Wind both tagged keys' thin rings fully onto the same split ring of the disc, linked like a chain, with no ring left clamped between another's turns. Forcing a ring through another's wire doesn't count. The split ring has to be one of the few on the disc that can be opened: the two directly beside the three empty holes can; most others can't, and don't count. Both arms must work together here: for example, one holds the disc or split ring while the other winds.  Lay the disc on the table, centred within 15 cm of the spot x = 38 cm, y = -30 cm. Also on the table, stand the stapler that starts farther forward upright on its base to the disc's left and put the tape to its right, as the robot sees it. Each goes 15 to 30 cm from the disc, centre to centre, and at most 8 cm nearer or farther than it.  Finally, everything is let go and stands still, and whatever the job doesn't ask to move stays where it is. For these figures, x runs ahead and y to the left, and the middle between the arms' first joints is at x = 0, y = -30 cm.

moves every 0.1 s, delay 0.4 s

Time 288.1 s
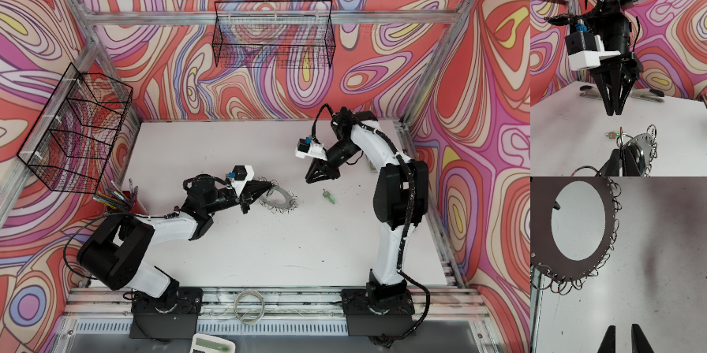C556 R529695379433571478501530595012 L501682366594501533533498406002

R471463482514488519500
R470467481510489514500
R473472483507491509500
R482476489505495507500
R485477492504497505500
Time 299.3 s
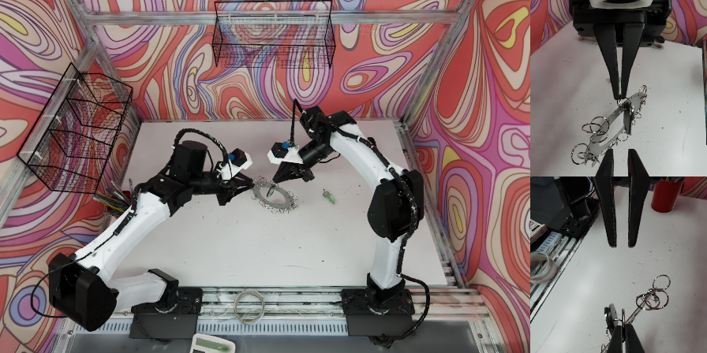C556 R503678368423557471467503594002 L488673361583548528533497406010

R501501496480516486499
R501503496478517485499
R501504496478518485499
R501504496478519485499
R501503496478519486499
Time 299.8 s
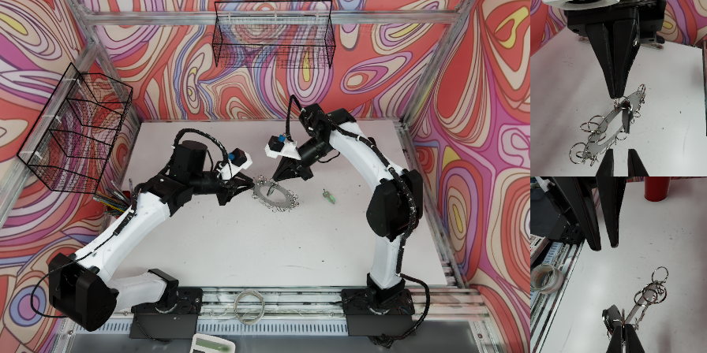C556 R504678368425560472481520596002 L488673361583547528533498406010

R501502496479519486499
R501501497479519487499
R501502497479519487499
R501503497479519487499
R501503497480519487499
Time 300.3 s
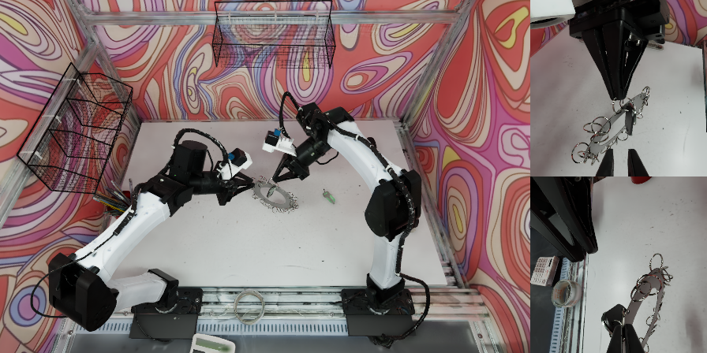C556 R504678368428564473505544590002 L488673361583547528533498406010

R501503497480519487499
R501502497480520487499
R501502498480520487499
R501502498480520488499
R501502498480520488499
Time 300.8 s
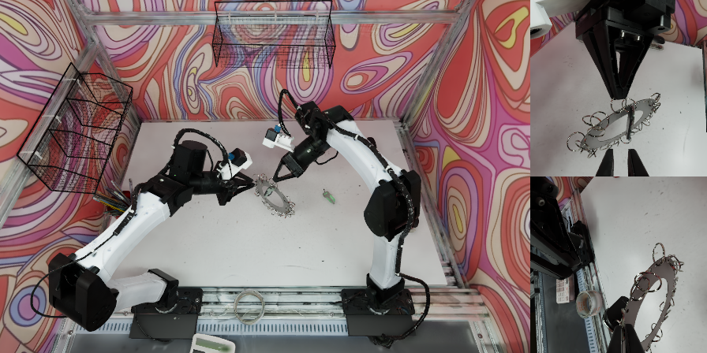C556 R504678368430566473531562572002 L488673361583547528533498406010

R501503497480520489499
R500502498481520489499
R500502498481520489499
R500502498481520489499
R500501498481520490499
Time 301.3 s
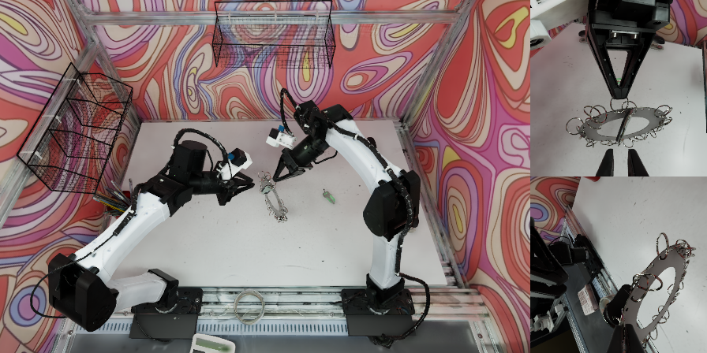C556 R504678367432568474553571546002 L488673361583547529533498406010

R500501498481520490499
R500502498481520490499
R500502498481520490499
R500501498481520491499
R500501499481520491499
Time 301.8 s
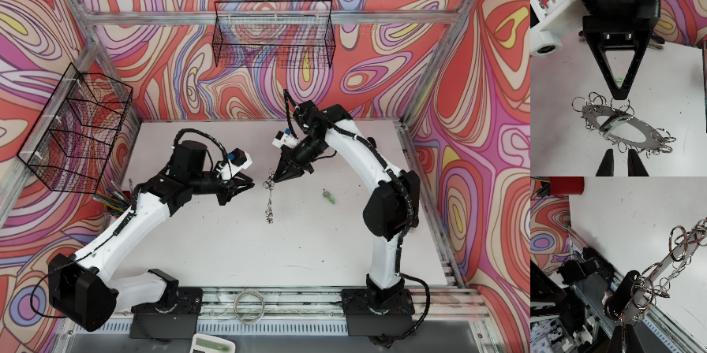C556 R504678367433569474568572515002 L488673361583547529533498406010

R500501499481520491499
R500501499480520492499
R500501499480520492499
R500501499480519493499
R500501499480519493499
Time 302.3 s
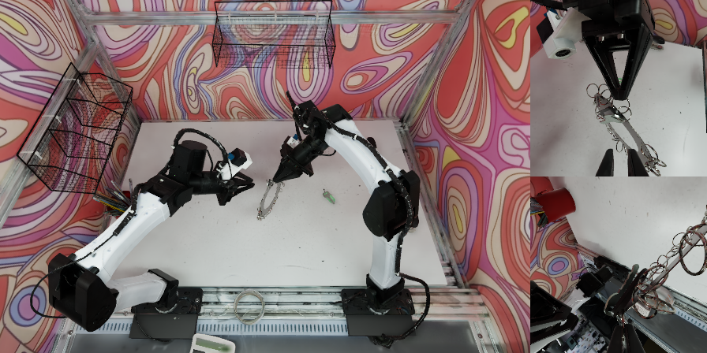C556 R504678367433569473574564481002 L488673361584547529533498406010

R500501499479520494499
R500501498479520494499
R500501498478520494499
R499501498478520495499
R499501498478520495499
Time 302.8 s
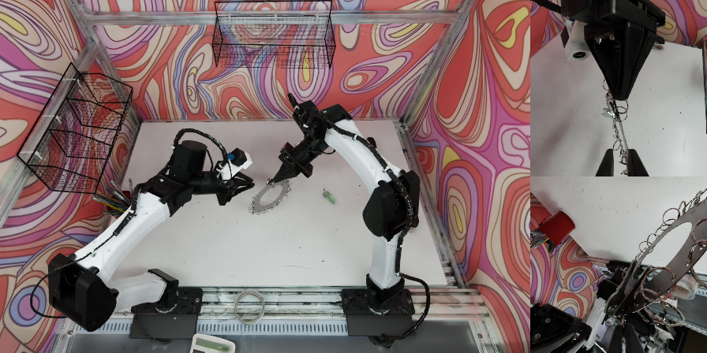C556 R504678367433569473571550451002 L488673361584547529533498406010

R500502498478520496499
R500501498478519496499
R501499499478519496499
R500497499480518497499
R500498498481517497499
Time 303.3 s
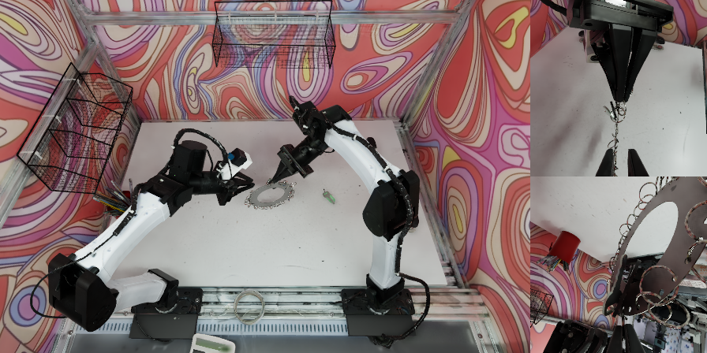C556 R503678366432568472560529425002 L488673361584547529533498406010

R500499498483514498499
R501498497485512499499
R501497498490508501499
R501498497493505501499
R501497497497503501499
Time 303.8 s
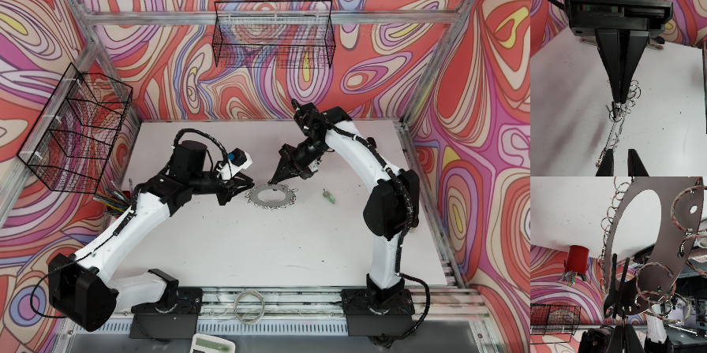C556 R503679367430565471543506410002 L488673361584547529533498406010

R501497497
R501497497
R501497496
R501496496
R501494497
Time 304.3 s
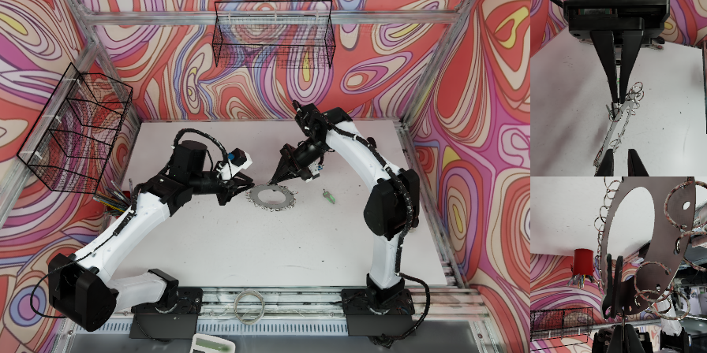C556 R503679367429564471536497407002 L488673361584547529533498406010

R501493498
R501494499
R500497499
hold
hold
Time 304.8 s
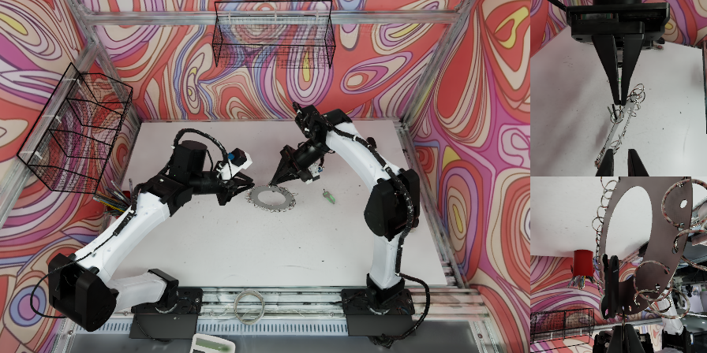C556 R503679366428563470535495406002 L488673361584547529533498406010

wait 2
L508506503
L514511505
L514512507
L515514509
L513512511
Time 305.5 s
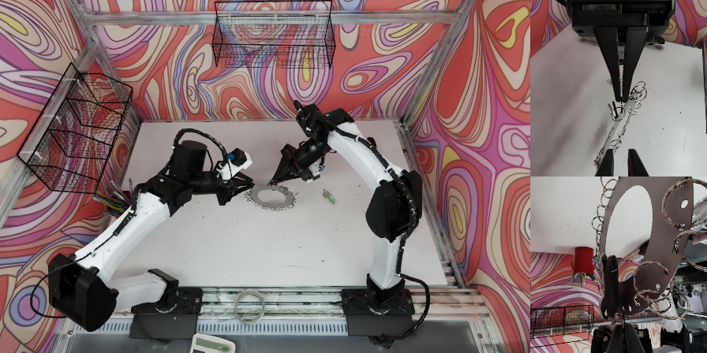C556 R503678366427563471534497406002 L488673361584547529533498406010

L513511510
L511510510
L510510509
L510509509
L508508507
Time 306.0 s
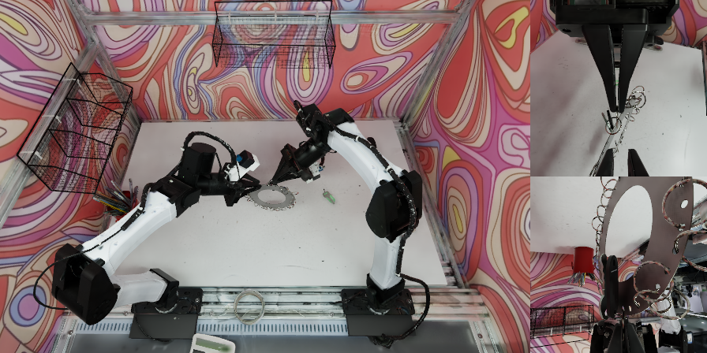C556 R503678366427563471534497406002 L493676362584547527532497405010

L507508507
L507508507
L507509507
L505508506
L503507505
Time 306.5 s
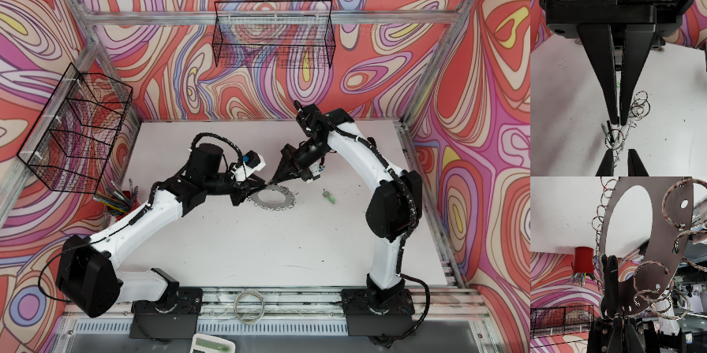C556 R503678366427563471534497406002 L496677363584546528533497406010

L502506504
L502506504
L502506504
L502505503
L501504502
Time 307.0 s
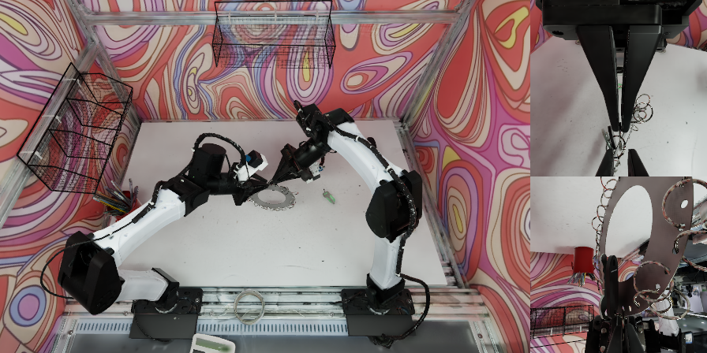C556 R503678366427563471534497406002 L498678364584546528533498406010

hold
hold
hold
L501499499501500498500
L503498499502500495500
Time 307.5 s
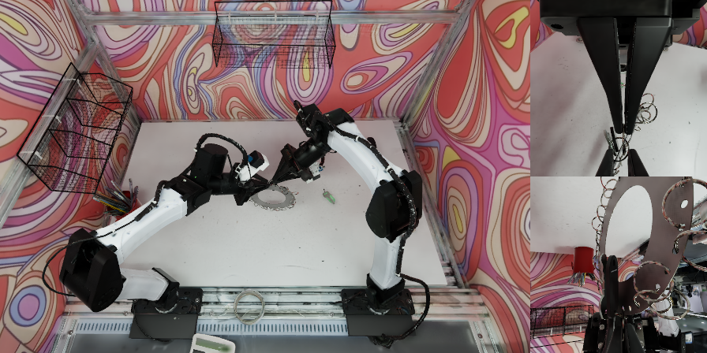C556 R503678366427563471534497406002 L498680365583547529534498406010

L503498498502500495489
L502496498502501496489
L500494499
L500494499
L500494498
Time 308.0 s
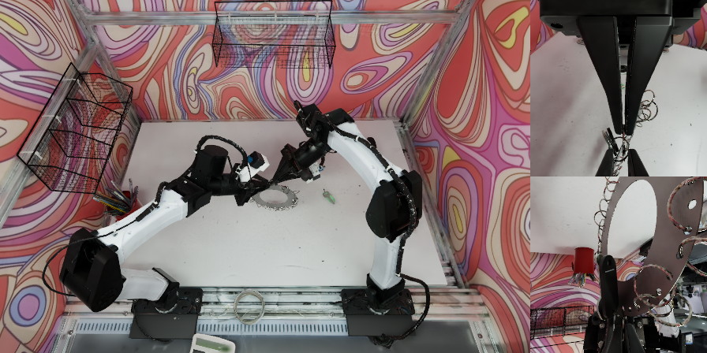C556 R503678366428563472534497406002 L499680365584545529534498406006

L500494498
L500494498
L500494498
L500494498
L500494498
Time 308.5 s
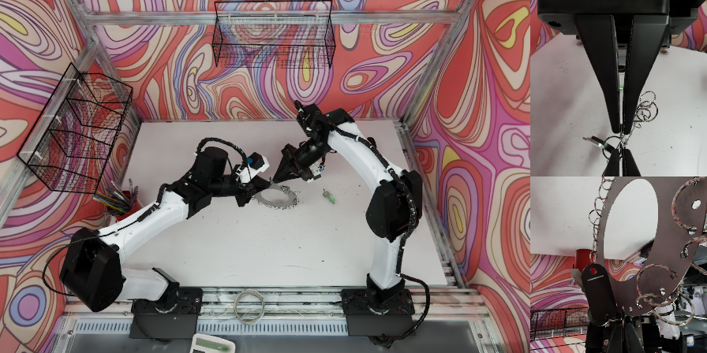C556 R504678367428564472534497406002 L499681365585544530534498406002

L500494499
L501495499
L501496499
L501496499
L501496499
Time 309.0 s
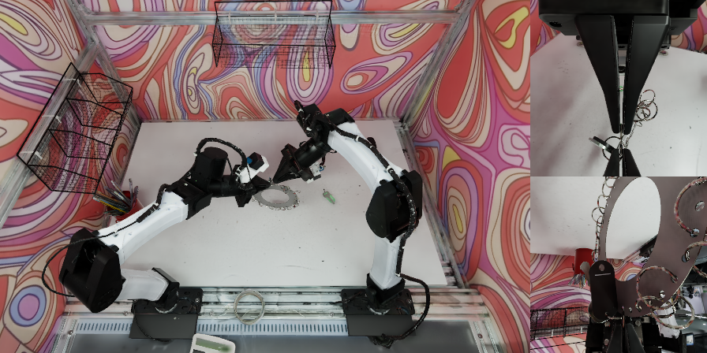C556 R503678366428563472534497406002 L499680365585544530534497406002

L501496499
L501496499
L501496500
L501497500
L501497500
L502497500
L501497500
L501497500
L501497501
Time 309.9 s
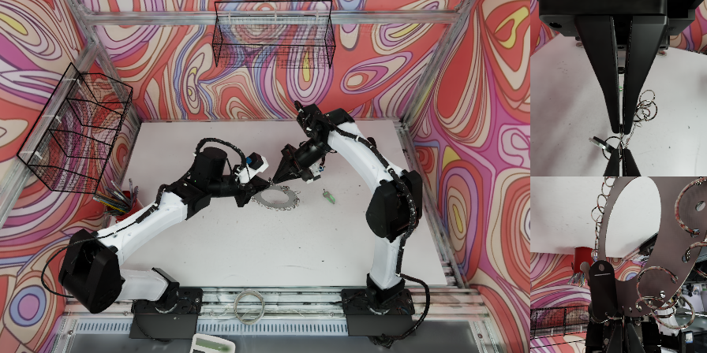C556 R503678366427562471534496406002 L499680365585543529534497406002

R501501502 L501497501
R501501502 L501498501
L501498501
L501498501
L501498501
R500502501
R500502501
hold
R500502501
R500502501
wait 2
L501499501500499500514
L500499501500499500507
hold
L496509500497498502500
L495515499495498504500
L495515499495498504500
L495515499495498504500
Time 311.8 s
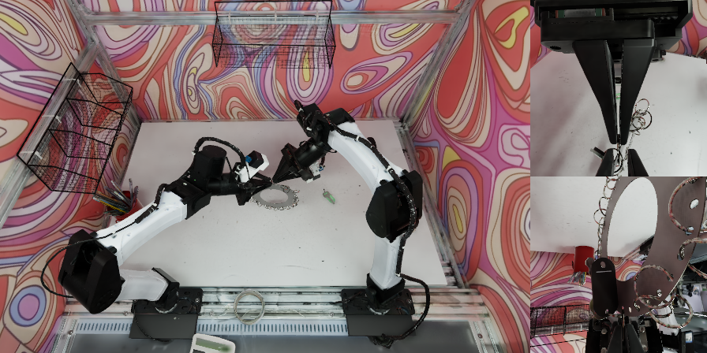C556 R503677366427562471534497406002 L500676365587539529532501405008

L497513500495498504500
L499512500495498503500
L500510500495498503500
L500509500496499502500
L500508500496499502500
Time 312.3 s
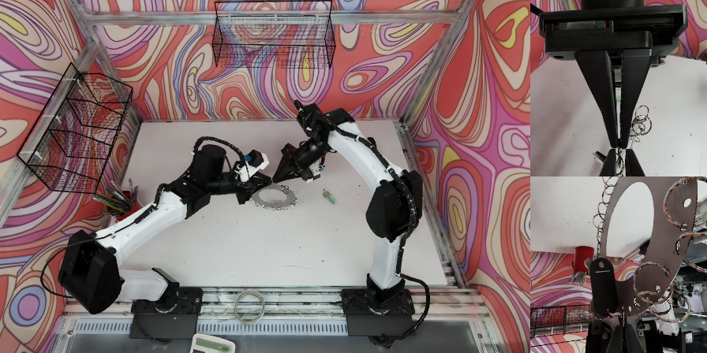C556 R503677366427562472534497406002 L500676365587539530532501405006

L500507500497499502500
L501507500497499502500
L501507500497499502500
L501506500497499501500
L501505500
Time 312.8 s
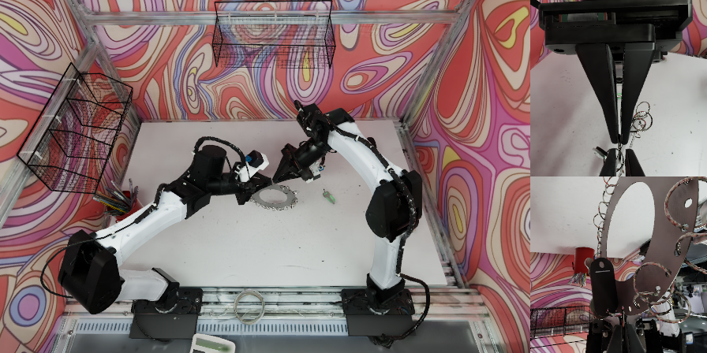C556 R503678366427563472534497406002 L500677365586540530533500406006

L501504500
L501502500
hold
hold
hold
